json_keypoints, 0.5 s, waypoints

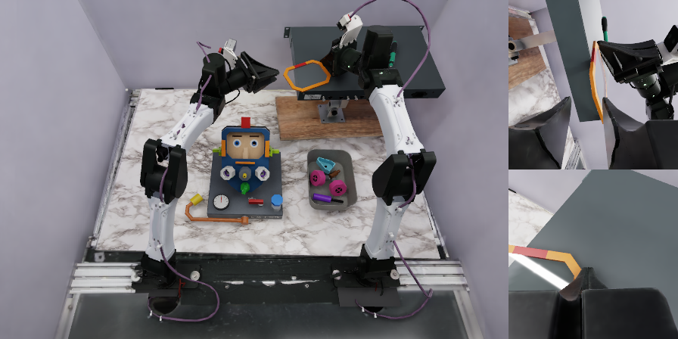R 576 -184 335, 80 54 -26, 56 -83 0, 0. L 533 -19 317, 54 -84 0, -24 -15 96, 35. Camera -164 42 956, 49 -1 -87, -1 -100 1
{"right": {"points": [480.4, -249.5, 366.3, 570.5, -176.2, 334.5, 581.7, -192.7, 334.6]}, "left": {"points": [467.3, 82.2, 316.5, 525.9, -22.7, 343.1, 539.2, -14.3, 290.7]}}

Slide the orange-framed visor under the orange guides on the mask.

{"right": {"points": [480.0, -249.6, 362.5, 569.5, -176.0, 329.7, 580.8, -192.5, 329.6]}, "left": {"points": [479.7, 50.7, 317.2, 544.1, -50.4, 345.6, 546.1, -49.4, 289.7]}}
